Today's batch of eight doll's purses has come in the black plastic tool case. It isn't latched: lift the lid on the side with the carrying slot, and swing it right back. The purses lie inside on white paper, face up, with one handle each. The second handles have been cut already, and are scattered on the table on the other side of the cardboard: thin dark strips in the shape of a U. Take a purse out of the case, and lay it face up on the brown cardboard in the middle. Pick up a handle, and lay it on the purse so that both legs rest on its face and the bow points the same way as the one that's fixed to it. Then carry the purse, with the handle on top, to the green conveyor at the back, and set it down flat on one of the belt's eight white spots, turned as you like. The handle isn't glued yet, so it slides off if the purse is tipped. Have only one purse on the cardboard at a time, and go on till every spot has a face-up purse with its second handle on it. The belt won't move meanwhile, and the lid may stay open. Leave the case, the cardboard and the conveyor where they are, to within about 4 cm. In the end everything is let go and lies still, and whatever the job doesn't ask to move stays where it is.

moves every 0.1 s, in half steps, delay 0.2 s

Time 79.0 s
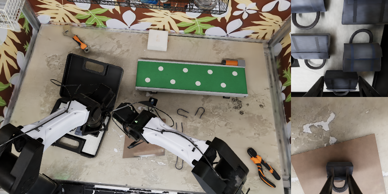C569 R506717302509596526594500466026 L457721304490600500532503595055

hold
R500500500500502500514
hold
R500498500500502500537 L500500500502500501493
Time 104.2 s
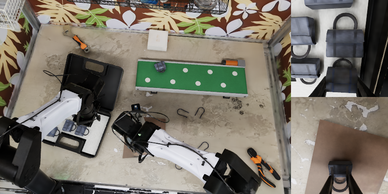C569 R501714294494596527598501518026 L450719311489599498531505595045

R508518490 L500462502
R508518490 L500462500
R510518489 L502462501
R508516492 L503466503
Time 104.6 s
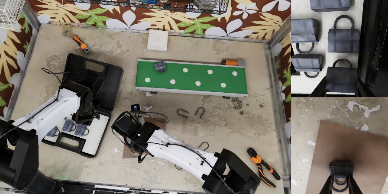C569 R500715294494596527598501517026 L450716311489599498531505595045

R508514492 L503472503
R508514492 L500476502
R508512492 L500478502
R510512491 L501478504506498499490
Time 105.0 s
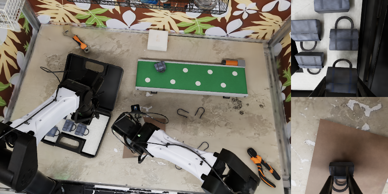C569 R500715294494596527598501517026 L450714311489599498531506595045

R508510492 L503482505506500499490
R505506495 L501490504
hold
hold
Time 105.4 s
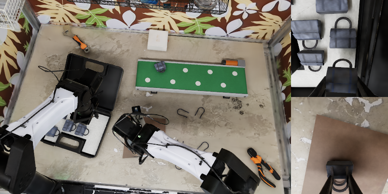C569 R501717293495596526598500517026 L450711312490599500531503595045

hold
hold
R500500500500500500514
R502498501
R500498502500500500537
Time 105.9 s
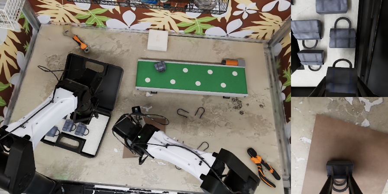C569 R501717292495596526598500517029 L450711312490599500531503595045

R500498500500500500527
R501498504504500501514
R499498506507500502500
R498498511515500503500
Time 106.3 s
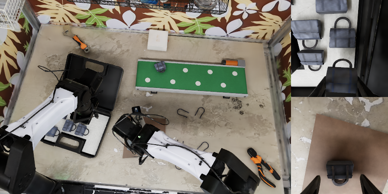C569 R501717292495596527598500517065 L450711312490599500531503595045

R494494516522500505500
R490496517520500507500
R488492519518500508500
R486490520517500510500
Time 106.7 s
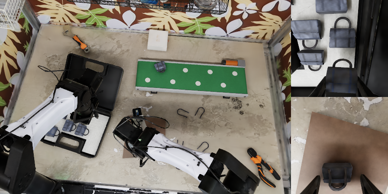C569 R502720292497595531598498518065 L450711312490599500531503595045

R488492517514500509500
R489492513512500507500
R489486513510500506500
R492488510505500505500
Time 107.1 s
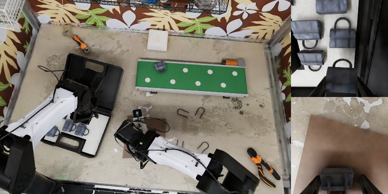C569 R502722294495593536598498518065 L450711312489599500531503595045

R496488507
R495488505
R495488505
R497488505
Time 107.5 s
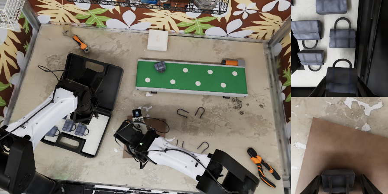C569 R501722294494593537598499518065 L450711312489599500531503595045

R497488505
R497490505
R497490505
R497490505
R499490502
R499492502
R499496502
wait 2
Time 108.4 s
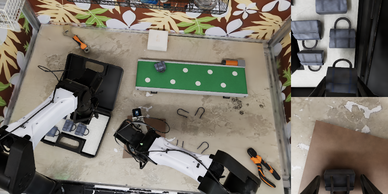C569 R501720295493592538598500518065 L450711312489599500531503595045

hold
R500500500502500500493
R500500500500500500493
R500500500500500500486
R500500500500500500487
R500500500500500500492
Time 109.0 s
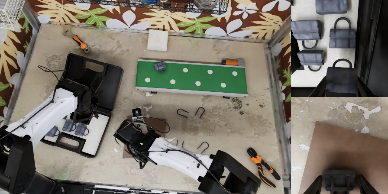C569 R501720295493592539598500518057 L450711312489599500531503595045

hold
hold
hold
hold
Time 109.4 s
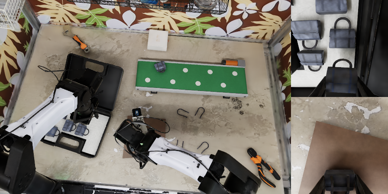C569 R501720295493592539598500518047 L450711312489599500531503595045

R500500500500500500493
R500500500500500500493
R500500500500500500490
R500500500500500500493
R502486500500500500493
R502472501
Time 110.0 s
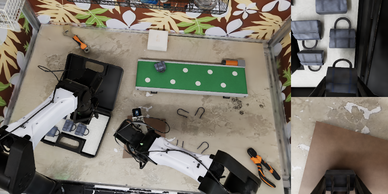C569 R501720295493592539598500517044 L450711312489599500531503595045

R513460521
R524452539
R537454559
R545462565
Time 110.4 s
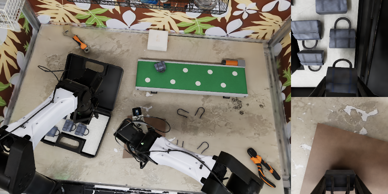C569 R501717296493592539598500518044 L450711312489599500531503595045

R542468564496494501490
R537470561496492501490
R535470559496492501490 L519500493500506500490
R535468559497492503490 L536500487500512500490
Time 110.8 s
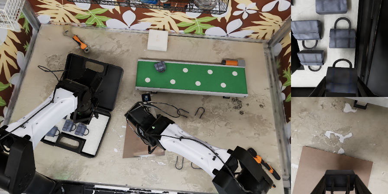C569 R511712309495591540599499514044 L450711312489599500531503595045

R535470561497492503490 L559500480500520498490
R535474561495490503490 L568500475500522498490
R535480561494490501490 L572500474500522500490
R535488561492490502490 L576498475500522500490
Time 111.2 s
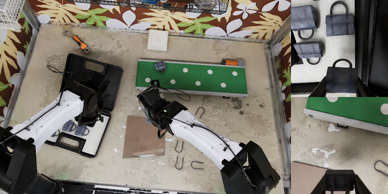C569 R518707319495591541599499514044 L456711309489599501539503592045

R537504559490490500490 L577498479500522500490
R539516559488492501490 L578500483500524500490
R539522559490492500490 L576502482498524500490
R535522561490492500490 L575502478498524500490
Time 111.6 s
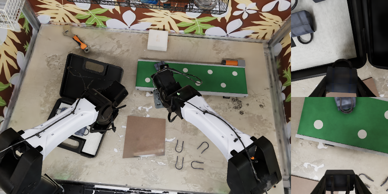C569 R525701331494590543599500515044 L469711304491599504553502585045

R534520564490490502490 L575502478499524502490
R534520566490490502490 L577502477497524503490
R536522563492492502490 L575508478497524503490
R537524561490492502490 L574512476497524503490
